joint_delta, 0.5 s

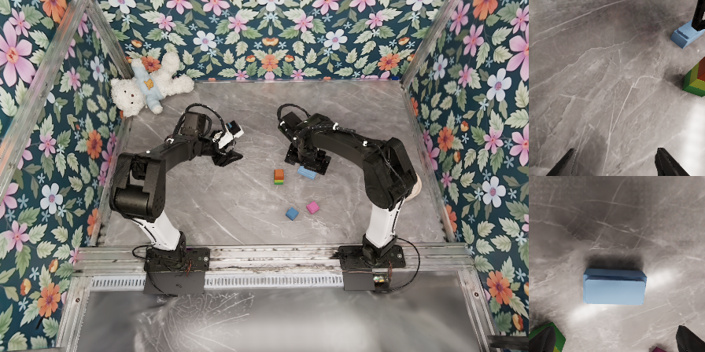R joints 38 106 80 -63 10 62, 292 -119 73, 11 -13 -98, -41 -91 8, 91. L joints -11 95 53 -13 41 43, 352 125 87, 29 -72 -64, -92 -38 2, 60. Camera -197 32 959, 46 0 -89, -2 -100 0

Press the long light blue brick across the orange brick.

R485487439594519536501 L500500500500500500501
